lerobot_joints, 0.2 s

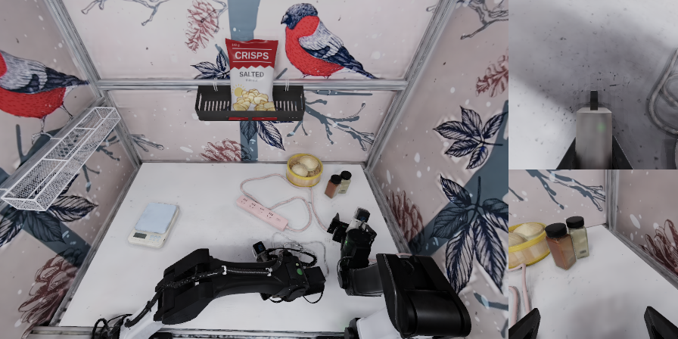R joints -2 88 12 62 18 7, 355 -364 98, 92 -33 -24, -35 -94 -6, 94. L joints -75 131 102 -70 -30 -108, 188 -61 30, 45 28 -85, 50 -87 -1, 26. Camera -88 -37 802, 70 2 -71, 2 -100 -1
{"right_j1.pos": -1.6, "right_j2.pos": 88.2, "right_j3.pos": 12.2, "right_j4.pos": 62.3, "right_j5.pos": 18.3, "right_j6.pos": 7.3, "right_grip.pos": 100, "left_j1.pos": -74.6, "left_j2.pos": 131.4, "left_j3.pos": 102.3, "left_j4.pos": -70.3, "left_j5.pos": -30.5, "left_j6.pos": -107.7, "left_grip.pos": 27}

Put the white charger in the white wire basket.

{"right_j1.pos": -1.6, "right_j2.pos": 88.2, "right_j3.pos": 12.2, "right_j4.pos": 62.3, "right_j5.pos": 18.3, "right_j6.pos": 7.3, "right_grip.pos": 100, "left_j1.pos": -73.9, "left_j2.pos": 129.5, "left_j3.pos": 107.0, "left_j4.pos": -76.7, "left_j5.pos": -30.5, "left_j6.pos": -107.0, "left_grip.pos": 0}
